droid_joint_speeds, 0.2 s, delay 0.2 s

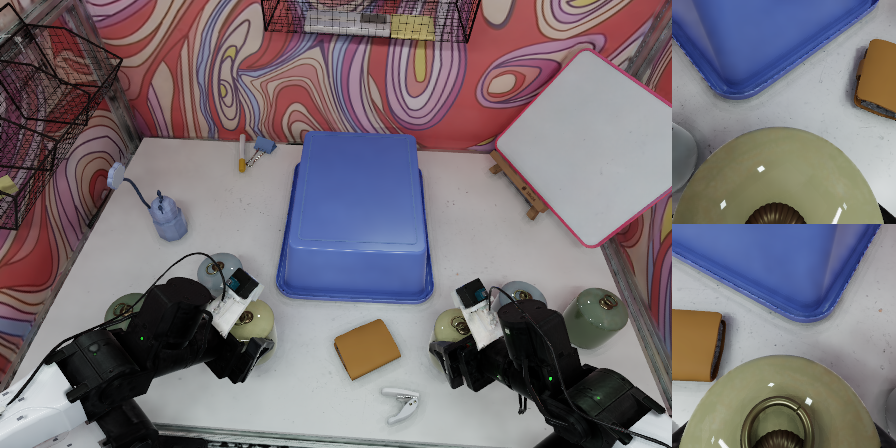R joints 34 32 19 -30 1 0, 190 -182 90, 63 39 -68, 53 -85 1, 80. L joints -39 35 21 -28 0 1, 180 154 97, 56 -47 -68, -64 -77 0, 80. Camera -123 -3 736, 64 4 -77, 6 -100 0

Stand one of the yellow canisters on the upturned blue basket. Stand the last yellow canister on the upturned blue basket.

[-0.09, 0.49, 0.89, -0.43, -0.08, -0.07, 0.29, 0.07, 0.40, 1.01, -0.61, 0.06, 0.05, 0.29]
